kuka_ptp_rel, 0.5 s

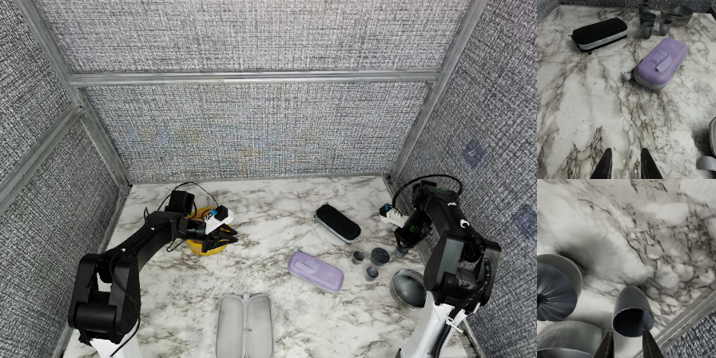R joints -22 119 98 -68 0 -54, 372 -454 76, 1 -1 -100, 53 -84 1, 22. L joints -8 110 78 -34 60 62, 387 100 142, 7 -89 -45, -100 -9 2, 21. Camera -64 19 864, 69 -4 -72, -5 -100 1

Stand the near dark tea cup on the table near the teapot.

R: PTP_REL {A1 1.61, A2 3.83, A3 14.71, A4 -10.97, A5 0.02, A6 1.70}
R: GRIP(22.2)
L: GRIP(22.3)
